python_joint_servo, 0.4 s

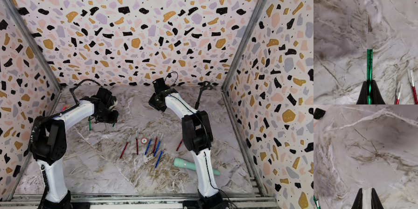R joints 22 130 111 -40 -5 50, 519 -84 90, 45 27 -85, -34 -83 -44, 11. L joints -17 116 89 -45 8 -7, 427 142 70, 27 -24 -93, -22 -96 18, 7. Camera -136 -75 877, 64 -2 -76, -2 -100 1
right.servo_j([0.389, 2.275, 1.931, -0.694, -0.085, 0.867])
right.gripper.move(0.011)
left.servo_j([-0.304, 2.028, 1.550, -0.780, 0.134, -0.129])
left.gripper.move(0.007)

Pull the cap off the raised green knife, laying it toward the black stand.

right.servo_j([0.361, 2.398, 2.061, -0.885, 0.110, 0.799])
right.gripper.move(0.000)
left.servo_j([-0.251, 2.112, 1.599, -0.768, -0.047, -0.129])
left.gripper.move(0.000)
